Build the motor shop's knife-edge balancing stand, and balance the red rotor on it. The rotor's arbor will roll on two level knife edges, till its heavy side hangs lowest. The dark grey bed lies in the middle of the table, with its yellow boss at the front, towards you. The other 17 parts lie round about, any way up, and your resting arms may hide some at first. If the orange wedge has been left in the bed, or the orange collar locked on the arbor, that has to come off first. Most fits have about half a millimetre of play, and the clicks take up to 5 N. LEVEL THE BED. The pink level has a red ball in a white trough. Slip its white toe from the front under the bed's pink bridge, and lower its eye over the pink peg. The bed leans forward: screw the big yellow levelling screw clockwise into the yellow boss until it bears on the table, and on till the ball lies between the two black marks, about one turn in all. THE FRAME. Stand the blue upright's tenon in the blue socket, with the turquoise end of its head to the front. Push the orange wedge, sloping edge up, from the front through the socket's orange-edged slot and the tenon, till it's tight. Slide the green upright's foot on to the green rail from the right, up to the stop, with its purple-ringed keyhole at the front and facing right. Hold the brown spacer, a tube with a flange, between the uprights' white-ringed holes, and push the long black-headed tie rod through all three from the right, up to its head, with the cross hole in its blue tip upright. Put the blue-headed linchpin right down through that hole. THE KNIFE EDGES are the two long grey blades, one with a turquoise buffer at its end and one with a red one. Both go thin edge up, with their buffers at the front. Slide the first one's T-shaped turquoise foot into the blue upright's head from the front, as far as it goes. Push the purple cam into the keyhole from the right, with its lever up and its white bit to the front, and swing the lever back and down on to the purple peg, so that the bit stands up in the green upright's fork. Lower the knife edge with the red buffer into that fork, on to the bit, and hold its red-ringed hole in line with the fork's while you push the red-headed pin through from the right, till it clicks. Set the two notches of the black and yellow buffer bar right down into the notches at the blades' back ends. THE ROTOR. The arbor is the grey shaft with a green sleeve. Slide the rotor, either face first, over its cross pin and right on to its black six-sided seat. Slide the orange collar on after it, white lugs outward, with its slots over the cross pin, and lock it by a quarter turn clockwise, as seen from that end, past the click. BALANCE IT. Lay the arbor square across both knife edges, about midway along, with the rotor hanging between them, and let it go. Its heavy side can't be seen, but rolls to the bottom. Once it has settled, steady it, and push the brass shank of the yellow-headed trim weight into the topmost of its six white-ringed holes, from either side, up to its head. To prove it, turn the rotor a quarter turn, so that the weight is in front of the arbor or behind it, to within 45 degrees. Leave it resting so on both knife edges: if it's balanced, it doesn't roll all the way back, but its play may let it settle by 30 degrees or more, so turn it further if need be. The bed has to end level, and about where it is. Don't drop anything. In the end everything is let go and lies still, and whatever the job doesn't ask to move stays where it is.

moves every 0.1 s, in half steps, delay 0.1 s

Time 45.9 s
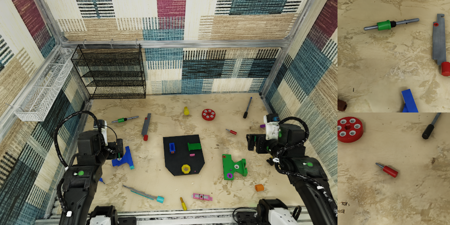C549 R592661358499558581600500501094 L438660353497557582600500504095

R501484498
R501486498
R500490500
R500496500
hold
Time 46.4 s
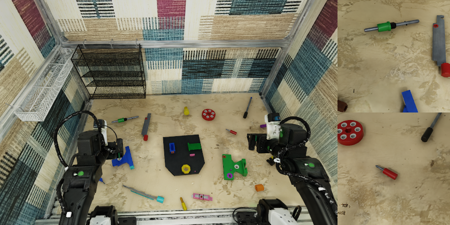C549 R592660358499557582600500501094 L438660353497557582600500504095

hold
R490506500496494499461
R479512502494490498461
R454526499485478497479
R431536497479466495500
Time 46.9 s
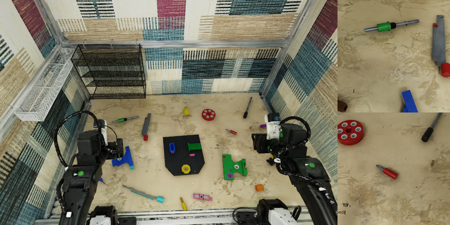C549 R591660357498558582600500503056 L438660353497557582600500504095

R414550490471458492500
R407554482470454491500
R407556472468452489500
R410554465469452488500
R412552454471452486500
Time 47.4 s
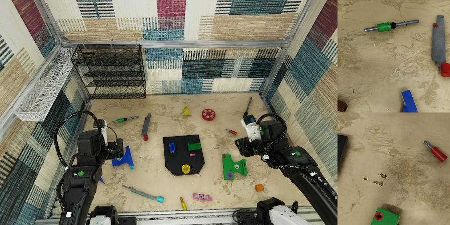C549 R573669356481572567595498530055 L438660353497557582600500504095

R413552447471450486500
R418554439470450483500
R424554435470450483500
R428552429470450481500
R435552423470450481500
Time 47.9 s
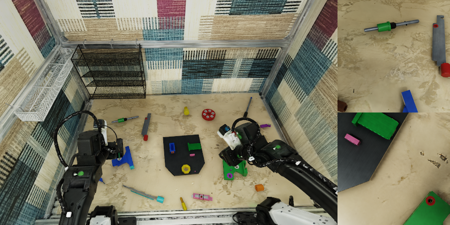C549 R556678347471584545581497559055 L438660353497557582600500504095

R442550416471450479500
R448550411471450479500
R455548406470450476500
R461548403472450475500
R473546404473452473500
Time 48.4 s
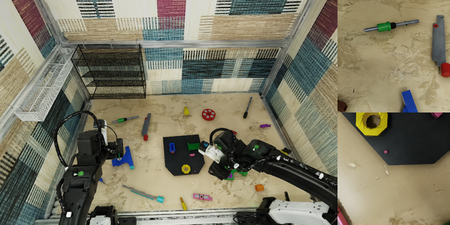C549 R543686333471593523558498582055 L438660353497557582600500504095

R483542407475454472500
R492536418479460475500
R499532426479466478500
R506526440482474480500
R509522450484480484500
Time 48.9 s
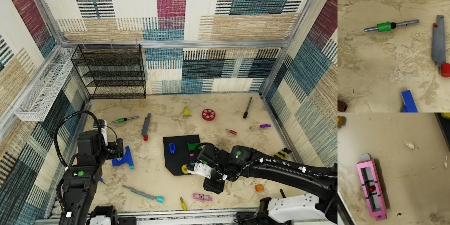C549 R537691320479598508535500594055 L438660353497557582600500504095

R512516462488486486500
R513514468488490489500
R514514473488492489500
R515514476488492489500
R515514476490492490500
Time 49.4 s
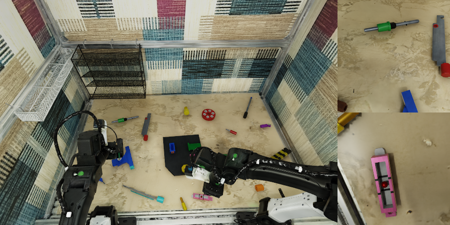C549 R536692317482598505530501595055 L438660353497557582600500504095

R515512476490494490500
R516512477490494490500
R514512481491494491500
R512510487494496495500
R509506491
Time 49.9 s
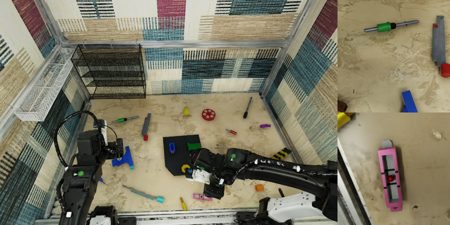C549 R537693315485599501528503596055 L438660353497557582600500504095

R506506495
R505504496
R506504499
R503504500
hold
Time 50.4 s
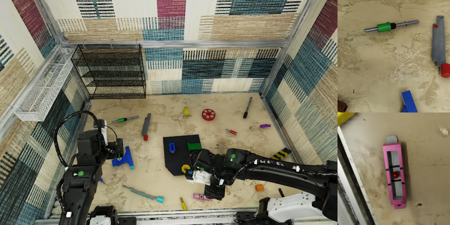C549 R538693314486599500527504596055 L438660353497557582600500504095

hold
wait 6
R493506503501498496500
R490514503501492491500
R482532504501486481500
R475544507502480477500
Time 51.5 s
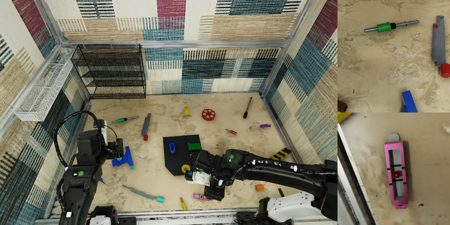C549 R538695313488599498526505597055 L438660353497557582600500504095

R475540511504480481500
R478530514507484487500
R485522514509490494500
R488520513507494497500
R492530511507496497500
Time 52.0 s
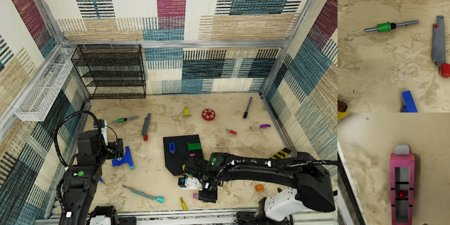C549 R535703313498600497517503598055 L438660353497557582600500504095

R497544508505498496500
R504556505505498494500
R502558504504498495500
R498548506
R497542508
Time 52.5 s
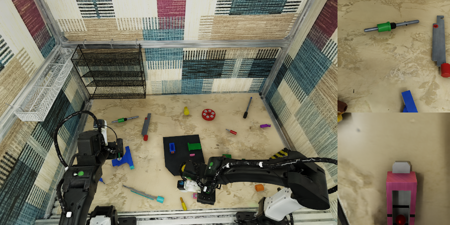C549 R535711313498600498516503599055 L438660353497557582600500504095

R497532508
R500526507
R501520506504498495500
R504516505502498494500
R508512503502498494500
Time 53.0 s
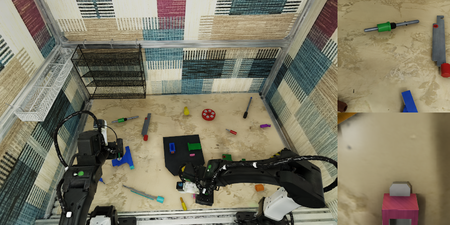C549 R533715314496600498516502599055 L438660353497557582600500504095

R509512501503498492500
R510510503501498491500
R509510501501498491500
R508508503502500494500
R506502502
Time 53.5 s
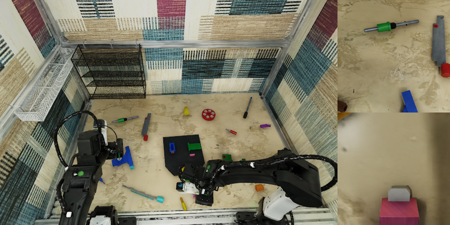C549 R534716314498600499516501599055 L438660353497557582600500504095

hold
hold
hold
hold
R498500499500500500460
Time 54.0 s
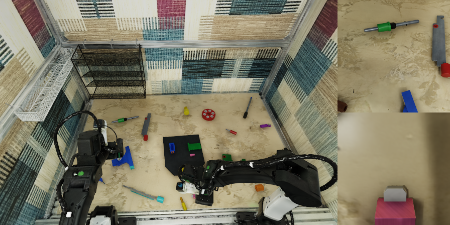C549 R534716315499600500516500599055 L438660353497557582600500504095

R498500499500500500460
R498500499500500500471
R499500502500500500489
R499500502500500500489
R499498502500500500489
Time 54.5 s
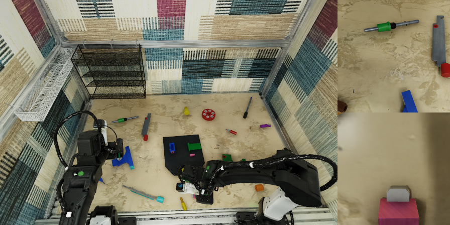C549 R534716314499600500515500599018 L438660353497557582600500504095

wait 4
R499494502 L510504510500506500500
R499486502 L519508521500512500500
R498472503500504500490 L543520543501526498500
R495460506 L566532562502540497500
R491452516499518502490 L589542572505552496500
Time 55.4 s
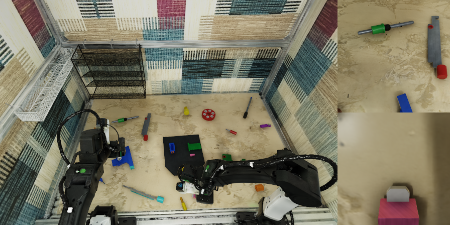C549 R534715314500600499515501599019 L441662357501558582600500499095

R487448525499530502490 L603540572511558495500
R484448536499546502490 L612536563515562493500
R486454544497556500490 L614526557521564491500
R489462546496564499490 L616528544521564491500
R493468544494566495490 L617532533523566489500
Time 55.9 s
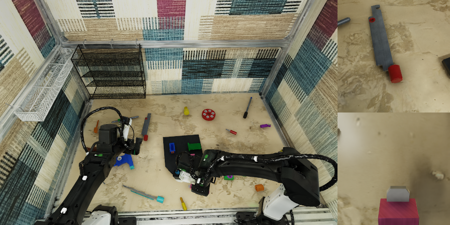C549 R530706321498600500535500594019 L459677369530560574594496466095

R496470544494566495490 L617532515523566489500
R494470545492566497490 L614532506524566488500
R496480546494568498490 L613530490525566486500
R496488546494568498490 L610530481525566486500
R497502545494568498490 L605530464526564484500
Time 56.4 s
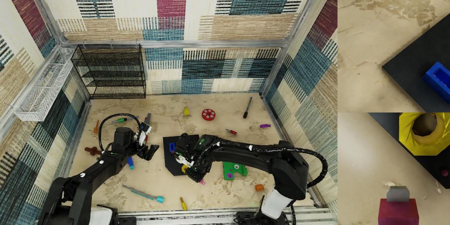C549 R528700331500600500568501573019 L479691370559554560575493434095

R497508549493568500490 L599528455524564483500
R497512552493568500490 L589524446524562483500
R496514554494568501490 L580518444523558482500
R494514553496566502490 L567510445523552482500
R495516551496564502490 L555506448519546484500
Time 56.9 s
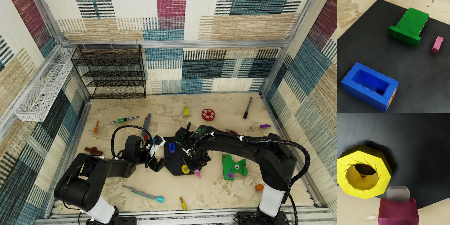C549 R528703342502600497592500540019 L495701361580545540548494412095

R494516545496556502490 L540500458518536486500
R494516540498548503490 L530496465514530488500
R494514525499532504490 L520494472510522490500
R491512516499520504490 L515494479506518492500
R492514511501512506490 L510496483504514495500
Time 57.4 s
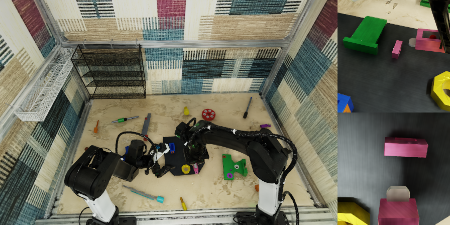C549 R529706349502600496599498513019 L501703356587538530533499406095

R493518510499508504490 L509500484500512497500
R494518508499506504490 L508500486500510497500
R496520505498506503490 L508502486498510499500
R499518504498506503490 L505502486498510499500
R502516501498504503490 L504502488498508499500
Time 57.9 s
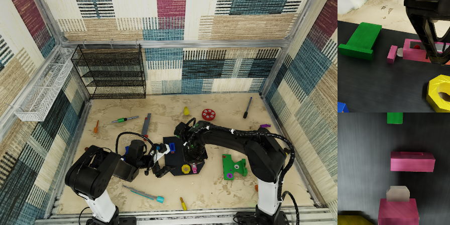C549 R527708350501600497599500511019 L502702355589536528530501405095

R503514500 L503504492497504498500
R503512500 L501504496
R503510500
R503510500
R503508500
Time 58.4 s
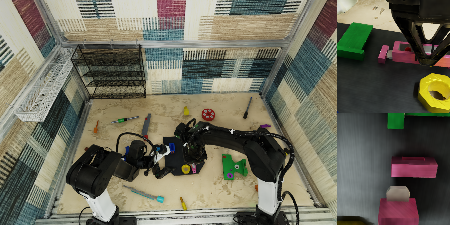C549 R527709350500600497599500510019 L502703353590536525527499404095

R501504498
hold
hold
hold
hold
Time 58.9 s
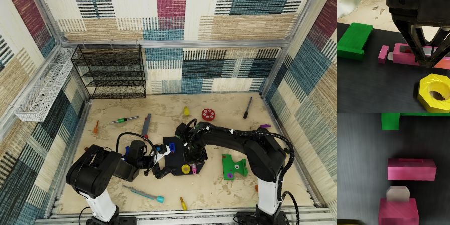C549 R527710350499600496600501509019 L502703353590536525528499404095

hold
R504502498
R507502497498502499490
R510504497
R508506499500504500490
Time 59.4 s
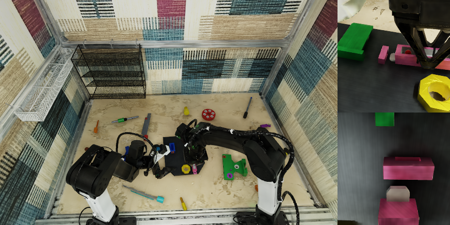C549 R528710350500600495600501509019 L502703353590535525528499404095

R508508499
R503506500
hold
hold
hold
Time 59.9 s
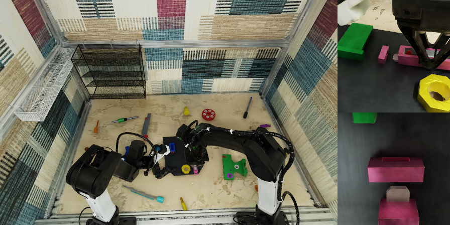C549 R529712349501600494600500507019 L502703353590536525528499404095

hold
hold
hold
hold
hold
R500500503500500500508
